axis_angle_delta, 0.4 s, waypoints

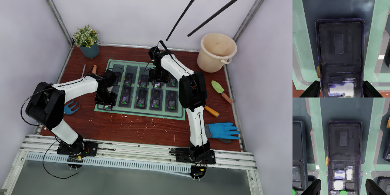R 415 -98 61, 9 0 -100, -4 -100 0, 63. L 256 186 39, 5 0 -100, -5 -100 0, 59. Camera -147 -45 872, 48 1 -88, 6 -100 2

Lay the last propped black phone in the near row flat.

right position: 0.0 0.0 0.0; rotation: -0.73 0.46 -0.51 0.1; gripper: 6.2
left position: 0.0 -0.2 0.2; rotation: -0.99 0.12 0.05 0.2; gripper: 4.8
